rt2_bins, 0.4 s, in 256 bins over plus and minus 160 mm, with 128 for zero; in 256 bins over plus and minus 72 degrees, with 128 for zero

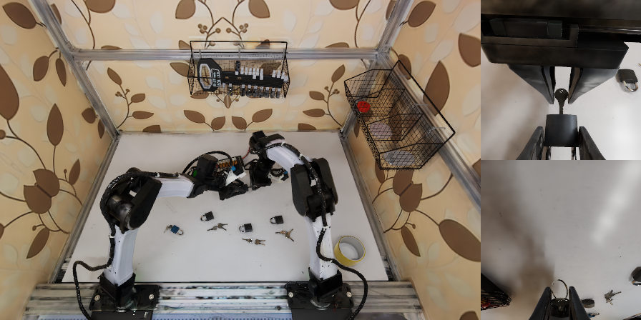R 382 -114 61, -5 25 -97, -99 -15 1, 15. L 371 -63 65, 16 -84 -52, -98 -20 3, 31. Camera -156 -61 892, 63 0 -78, -1 -100 -1

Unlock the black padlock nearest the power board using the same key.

0 128 128 128 128 128 128 255 128 128 127 128 128 128 255
